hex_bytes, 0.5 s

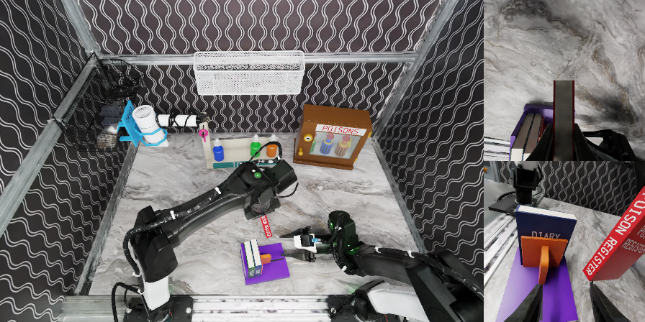R 129 789 288, -96 26 6, -1 -25 97, 50. L 50 701 370, 7 96 28, 93 -16 33, 20. Camera 888, -1 78 62, 100 1 0

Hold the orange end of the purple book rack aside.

7AA7918599C18DD9D786975382C84A8A29D09EFEAA
